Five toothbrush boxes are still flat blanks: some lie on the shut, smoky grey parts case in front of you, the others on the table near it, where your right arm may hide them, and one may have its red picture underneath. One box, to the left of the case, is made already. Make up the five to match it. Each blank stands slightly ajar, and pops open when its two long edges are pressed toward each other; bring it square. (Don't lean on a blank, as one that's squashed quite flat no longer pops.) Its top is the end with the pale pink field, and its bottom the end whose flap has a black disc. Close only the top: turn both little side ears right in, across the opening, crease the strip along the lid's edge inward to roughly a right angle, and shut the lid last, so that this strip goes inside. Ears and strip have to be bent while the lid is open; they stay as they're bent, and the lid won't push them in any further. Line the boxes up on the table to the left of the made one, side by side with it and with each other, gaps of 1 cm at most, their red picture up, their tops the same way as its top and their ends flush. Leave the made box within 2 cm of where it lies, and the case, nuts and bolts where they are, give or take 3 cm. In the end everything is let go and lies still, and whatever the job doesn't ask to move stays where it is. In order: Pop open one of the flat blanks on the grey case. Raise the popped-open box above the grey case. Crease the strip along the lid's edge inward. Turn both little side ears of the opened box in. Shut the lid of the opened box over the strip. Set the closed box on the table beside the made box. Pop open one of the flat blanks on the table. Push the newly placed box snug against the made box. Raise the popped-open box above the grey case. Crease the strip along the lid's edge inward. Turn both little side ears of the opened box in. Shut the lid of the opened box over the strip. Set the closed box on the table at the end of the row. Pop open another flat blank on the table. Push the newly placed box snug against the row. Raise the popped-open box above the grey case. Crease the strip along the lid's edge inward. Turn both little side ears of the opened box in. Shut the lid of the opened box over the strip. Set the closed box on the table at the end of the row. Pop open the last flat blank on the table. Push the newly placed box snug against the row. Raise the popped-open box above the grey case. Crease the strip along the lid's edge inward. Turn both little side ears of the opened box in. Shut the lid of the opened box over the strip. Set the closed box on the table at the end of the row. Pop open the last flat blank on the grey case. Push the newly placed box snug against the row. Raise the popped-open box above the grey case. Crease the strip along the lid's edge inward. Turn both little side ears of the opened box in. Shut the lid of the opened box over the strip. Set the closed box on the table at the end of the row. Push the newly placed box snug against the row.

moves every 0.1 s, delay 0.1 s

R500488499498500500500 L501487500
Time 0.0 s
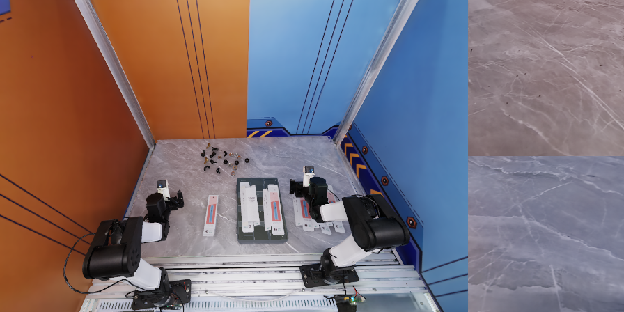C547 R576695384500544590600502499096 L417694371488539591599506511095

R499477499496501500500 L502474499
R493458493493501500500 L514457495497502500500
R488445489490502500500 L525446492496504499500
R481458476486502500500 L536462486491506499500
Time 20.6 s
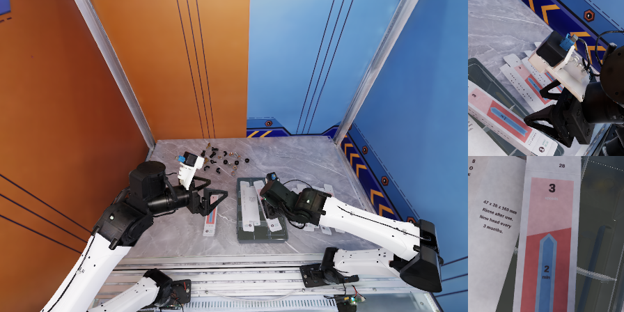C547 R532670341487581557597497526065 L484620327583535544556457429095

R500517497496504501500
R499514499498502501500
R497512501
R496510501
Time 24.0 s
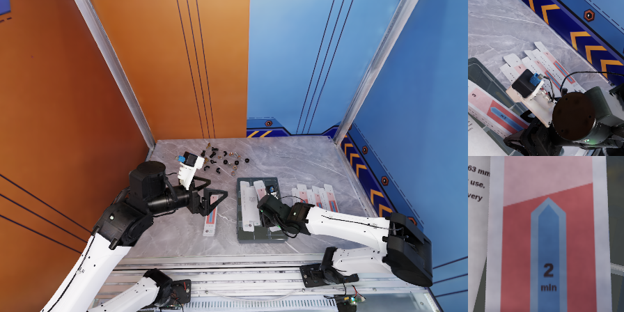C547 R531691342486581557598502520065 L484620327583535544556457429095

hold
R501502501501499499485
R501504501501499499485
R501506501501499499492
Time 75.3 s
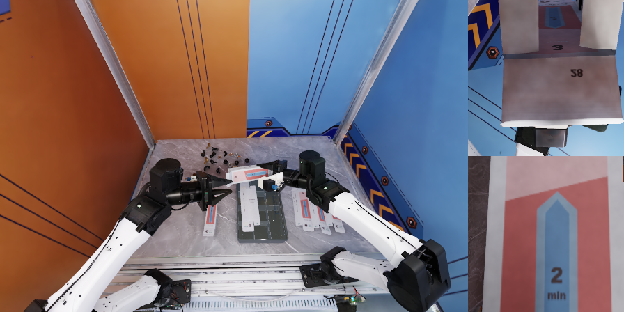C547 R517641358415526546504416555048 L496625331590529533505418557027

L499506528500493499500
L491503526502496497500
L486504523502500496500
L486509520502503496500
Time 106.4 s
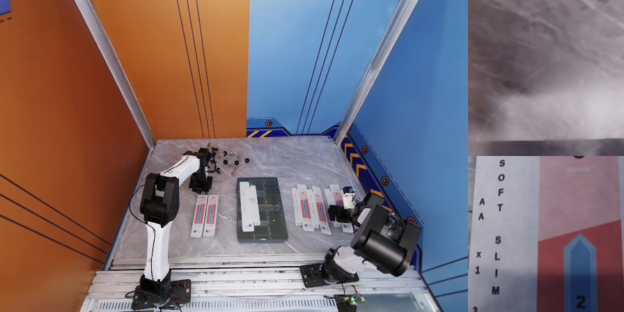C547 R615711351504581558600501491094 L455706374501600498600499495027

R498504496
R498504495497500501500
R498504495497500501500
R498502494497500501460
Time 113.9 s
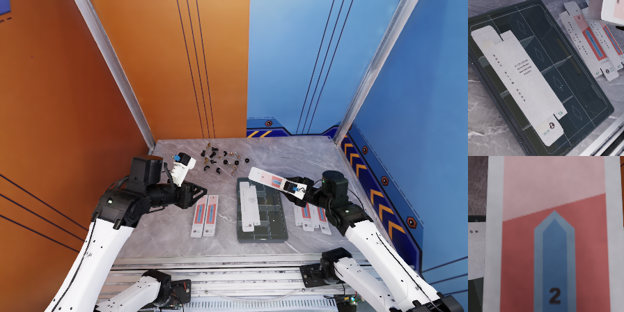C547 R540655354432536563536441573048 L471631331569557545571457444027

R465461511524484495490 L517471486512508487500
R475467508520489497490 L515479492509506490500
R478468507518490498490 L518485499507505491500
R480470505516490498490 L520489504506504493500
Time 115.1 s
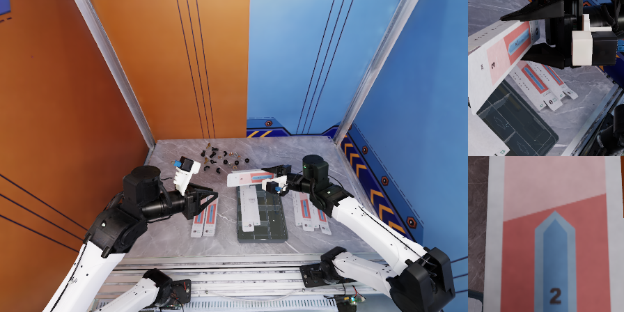C547 R520645357417529547507421561048 L482621323583536543556455430027

R491482503508496500490 L513502516
R494483503507498501490 L510501514503499499500
R496483503507499501490 L507500513
R498485503506500502490 L505499512
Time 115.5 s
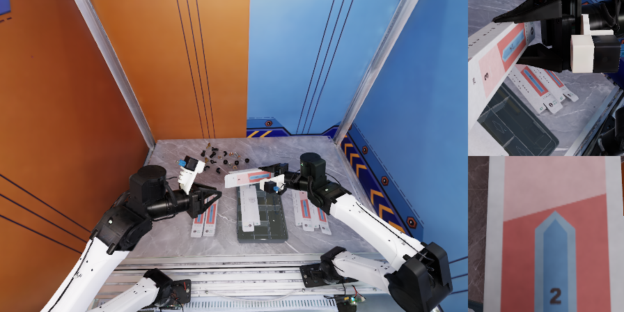C547 R518644357416529545504419559048 L484621324583536543556456430027

R499485503506500502490 L505500511
R499485504505500502490 L505500511
R499486503505500501490 L505501509
R499488503504501501490 L503500506
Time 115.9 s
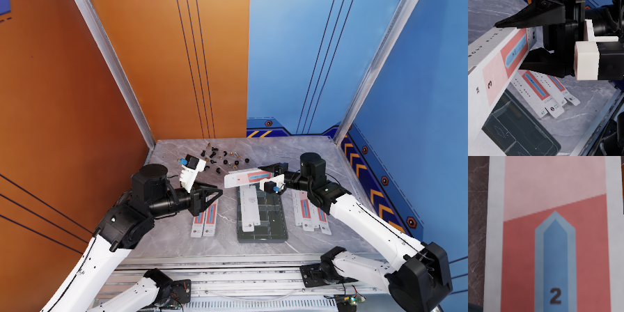C547 R518643357415528545504418558048 L485621326583535543556456430027

R500491503503501501490 L501498502
R500497502 L500498500
hold
hold
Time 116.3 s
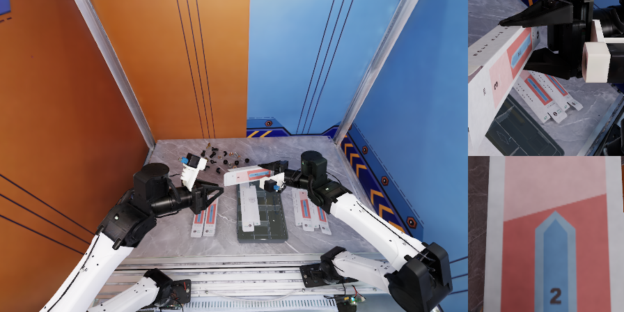C547 R517640357415526546504417555048 L486621327583534544556457429027

hold
hold
hold
hold
hold
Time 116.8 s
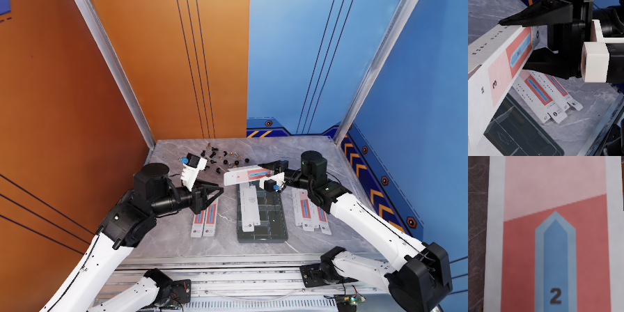C547 R518640358415526546505416555048 L486621327583534544556457429027

hold
hold
L496506510500503498520
L491513520500505495520
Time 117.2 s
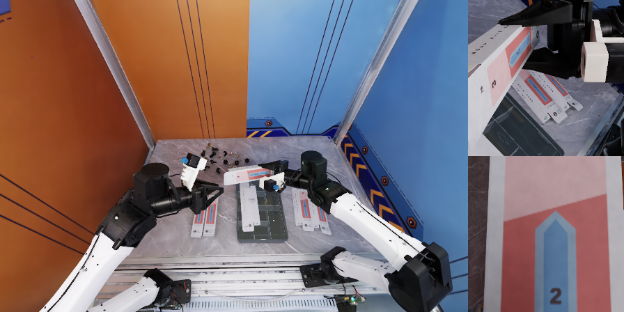C547 R518640358415526547505416555048 L486621327583534544555457429031

L489519529501508493512
L492519528502511492500
L499507515504512493500
L503500511506513492500
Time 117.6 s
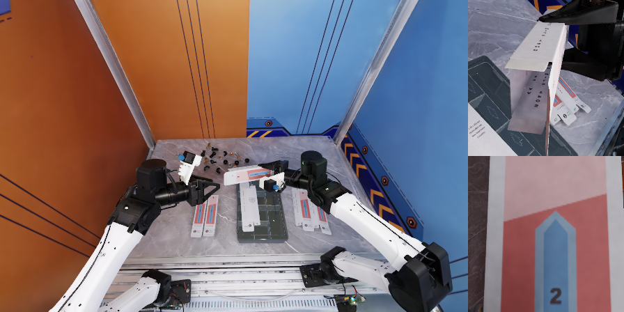C547 R518640358415526547505416555048 L481629337585532542553451431046

L505498509507512492500
L504501510505509494500
L508502507503507496500
L512497502503505497500
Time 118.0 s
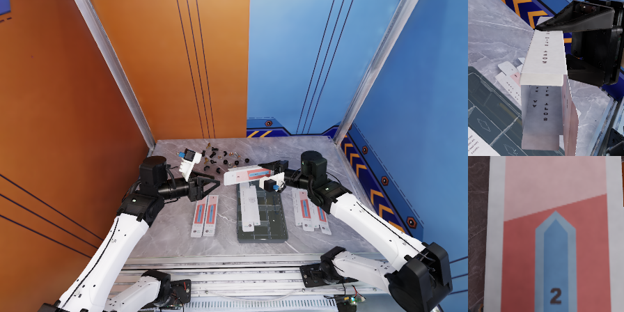C547 R518640358415526547505416555048 L482631341590526536544450425046

L513497501503503498500
L510499500501502499500
L508502502
L507503504
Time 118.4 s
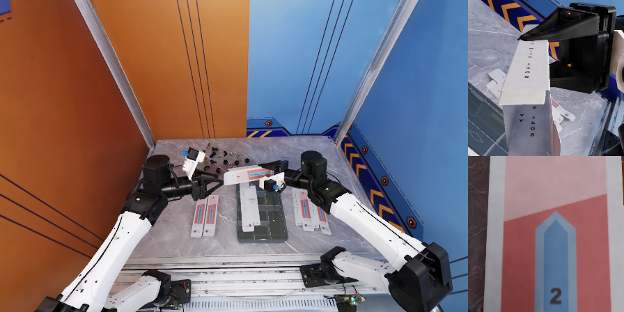C547 R518640358415526547505416555048 L485629341591523533540452422046

L509503504
L510503504
L507503504
L504502504
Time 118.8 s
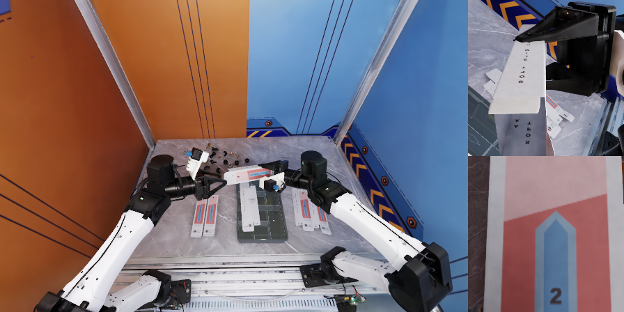C547 R518640358415526547505416555048 L488630341592523533540452422046

L501502504
L501503503
L501503503
L501503502
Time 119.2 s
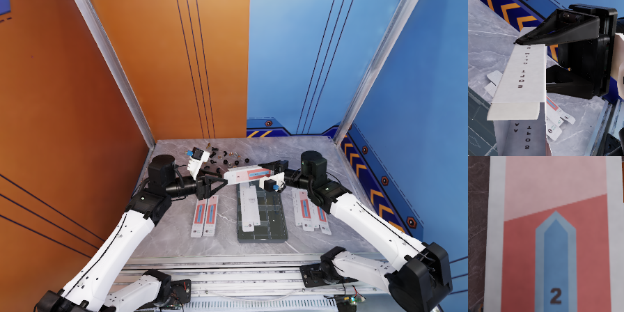C547 R518640358415526547505416555048 L488630342591523534541452422046

L501503502
L501502501
hold
hold
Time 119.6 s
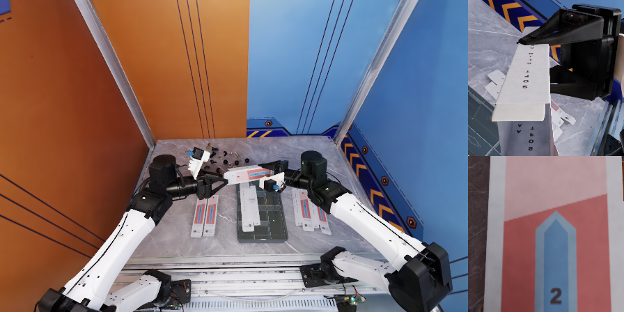C547 R518640358415526547505416555048 L488630342591523534541451423046

hold
hold
L500500500500500500460
L500500500500500500460
L500500500500500500473
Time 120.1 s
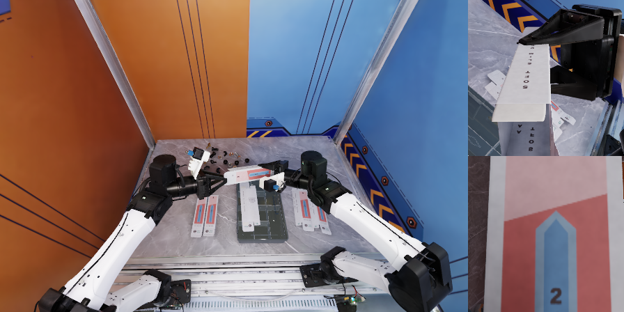C547 R518640358415526547505417555048 L488630342591523534541451423015

hold
hold
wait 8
R497502503501495502490 L502499497500505497499
R494503506501491505490 L504498495500510494499
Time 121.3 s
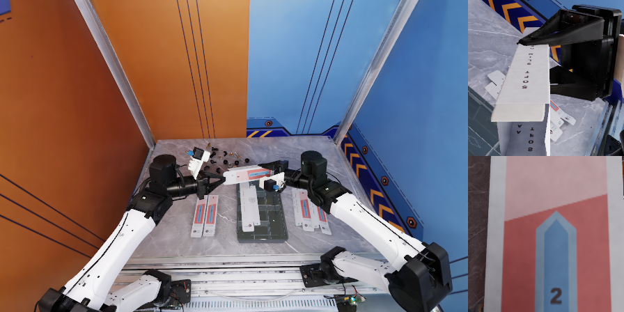C547 R518640358415526547505417555048 L488630342591523534541451423002

R489505508501486508490 L508496493500517490499
R486503507502483511490 L512495491501521488499
R488500501503485510490 L510494490502518490499
R489497498503485510490 L510494489502518491499
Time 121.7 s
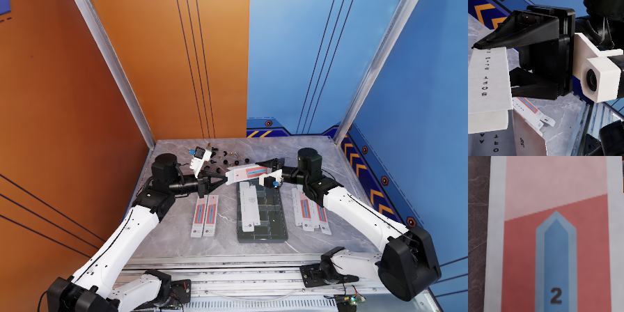C547 R515643363410522538504417556048 L491630342596516523528447420002

R491496496502486510490 L509494490502516491499
R491498497501486509490 L508497493501515492499
R493500497500488507490 L506499495500512494499
R493499497501489507490 L506498495500512494499
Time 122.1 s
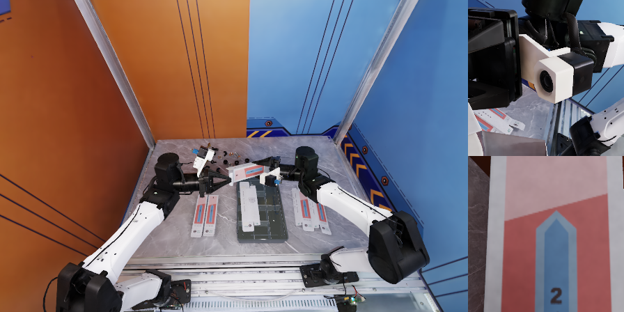C547 R512643364405514528504416555048 L494629340599507510512446417001

R493499497501490507490 L507498495501512494499
R492500498500490507490 L507500497501512494499
R494500498500493505490 L505500499500508496499
R497498497500495504490 L502500499500505497499
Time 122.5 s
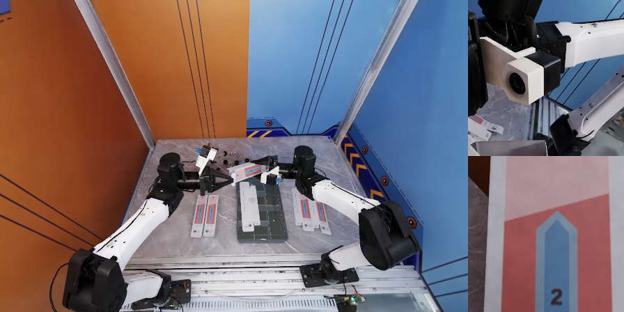C547 R511644365402508520504416554048 L496629340600501499499446416001

R498497495500497502490
R499498496
R499500497
R499500497 L500502502
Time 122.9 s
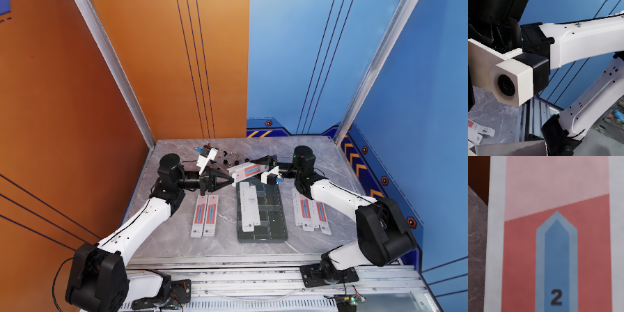C547 R510643365402507518504416554048 L496628339600499495495446416001

R499500497 L500502502
R500501497 L500502502
R500501498 L500503502
R500501498 L500503502
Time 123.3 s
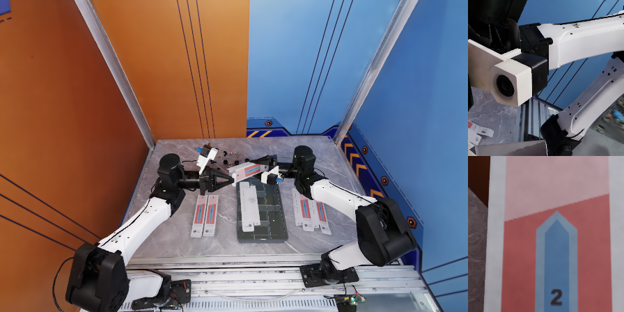C547 R510643365402506518504416554048 L496628339600499495495446416001

R500501498 L500503502
R500501498 L500503502
R500501498 L500503502
R500501498 L500503501
R500501498 L501502501
R500501498 L500502501
R500501498 L500502501
L500502501
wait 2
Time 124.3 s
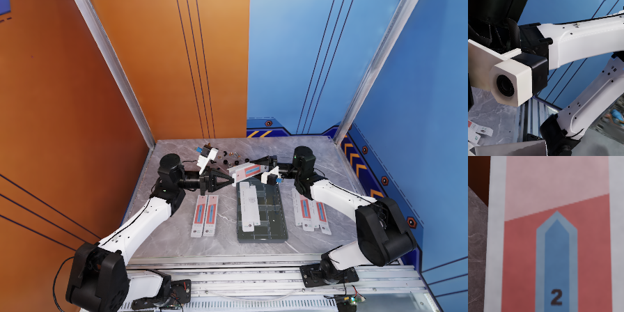C547 R510644364402506518504416554048 L496628339600499494495446416001

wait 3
R500499498 L485501501500499501540
R500498498 L470501502500498501540
L470499500500499501540
R507498502503510495490 L471491495503498502540
R512496499503515492490 L473490493503496504534
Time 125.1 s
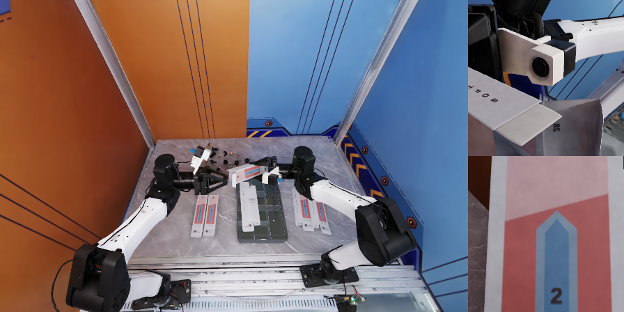C547 R510643362401506514503418558048 L490632343600501501501443418055

R517495496503521488490 L478487491504494506515
R520502497501525485490 L483483492506492507500
R520512500498528482490 L488483494506491507500
R521518502496529481490 L488486498505489508500
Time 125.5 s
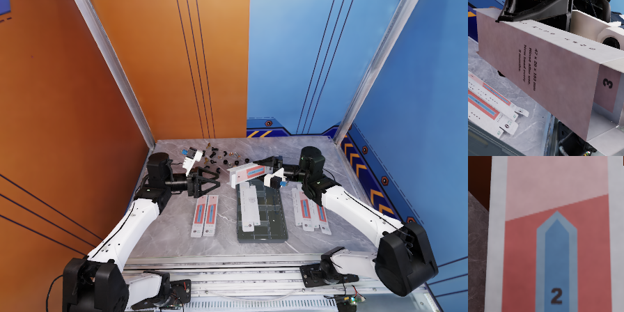C547 R513635356404509526506415553048 L483634344599509510514443419079

R518521508496524483490 L491485498483489501500
R515520513497518487490 L494482497462490493500
R512518517498513490490 L497478494445490486500
R508513515500509492490 L498476494435489482500
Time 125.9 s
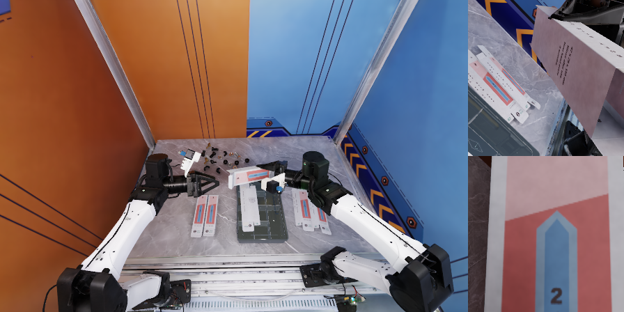C547 R516637354411521540506417556048 L481637345597517519525428436079

R506508513502507494490 L498474493431489480500
R506505512503506494490 L499473493429489479500
R505503510503505496490 L499472492428489479500
R503501507503503497490 L499472492427489479500
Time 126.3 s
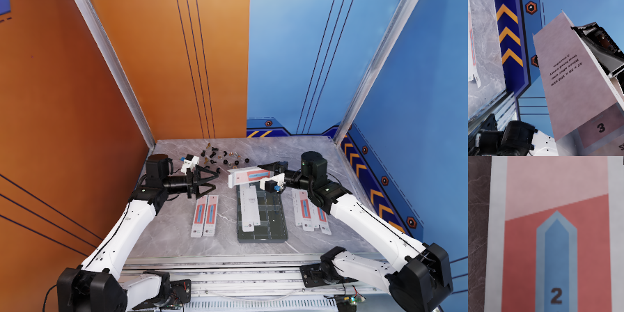C547 R517640356414525544505418556048 L481638344596518521518402502079

R502500504502502499490 L509473494448492483500
R501500502 L517473496470496488500
L521473498488499492500
L521475499497501493500
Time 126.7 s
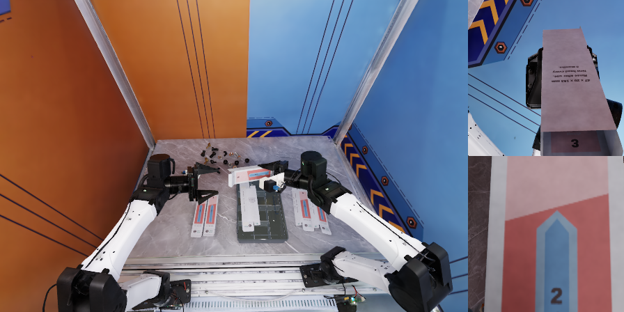C547 R518640358415526546504416555048 L483637344596520522505416553079

L516477503501500494500
L514478504503501495500
L512479502504501495500
L510479500504502495500
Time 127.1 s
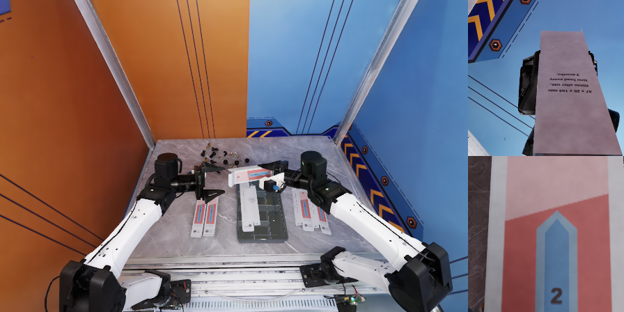C547 R518640358415526546504416555048 L488638345596520522504418558079

L510477499505502495500
L510478499505502495500
L511478499505502495500
L509478498505503495500
